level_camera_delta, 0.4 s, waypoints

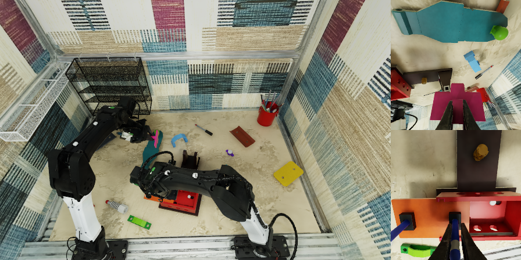R -122 794 317, 6 97 25, 98 0 -22, 14. L -211 709 536, 49 85 18, 5 -24 97, 11. Camera 881, -1 77 63, 100 2 0

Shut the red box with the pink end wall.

R513509497499500499499 L500500500500500500489
